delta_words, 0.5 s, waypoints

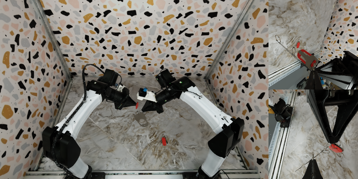R 66 622 387, -70 70 -13, -5 14 99, 2. L 13 614 419, 78 62 7, 58 -77 27, 2. Camera 875, 2 77 64, 100 -2 0

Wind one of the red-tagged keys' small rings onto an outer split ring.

R right 3 down 1 away 10 tipaway 2 cw 1 tipright 1 close 2 L right 6 up 3 near 6 tipnear 4 cw 3 tipright 1 close 2
